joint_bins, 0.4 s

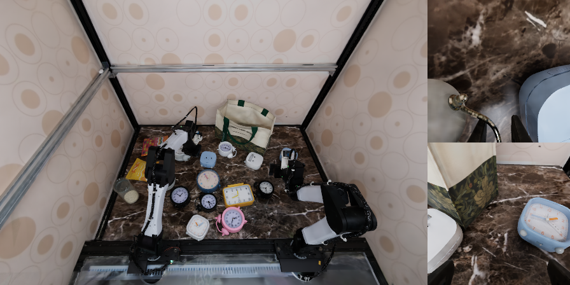R joints 3 89 24 37 5 -1, 388 -301 81, 88 -4 -47, -2 -100 5, 94. L joints -13 138 114 -57 12 8, 483 155 28, 11 -24 -96, -39 -90 18, 24. Camera -123 68 882, 64 -2 -77, -1 -100 1

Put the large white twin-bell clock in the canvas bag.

128 128 128 128 128 128 255 128 128 128 127 127 127 0
